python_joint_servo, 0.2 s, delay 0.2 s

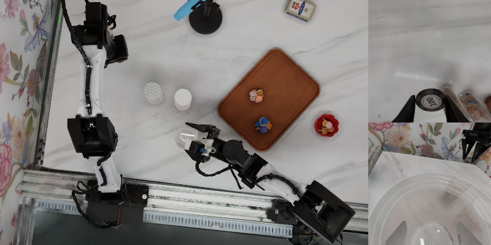R joints 58 99 38 44 -14 -20, 206 106 130, 29 92 -28, 94 -22 26, 63. L joints 8 122 113 -77 11 -11, 426 337 133, 9 -17 -98, 31 -93 19, 39. Camera 131 116 1333, 9 0 -100, 11 -99 1
right.servo_j([1.008, 1.724, 0.658, 0.767, -0.245, -0.343])
right.gripper.move(0.063)
left.servo_j([0.144, 2.134, 1.968, -1.347, 0.197, -0.185])
left.gripper.move(0.039)

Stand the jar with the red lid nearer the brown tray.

right.servo_j([0.907, 1.581, 0.616, 0.608, -0.262, -0.546])
right.gripper.move(0.022)
left.servo_j([0.110, 1.967, 1.820, -1.316, 0.340, -0.375])
left.gripper.move(0.031)
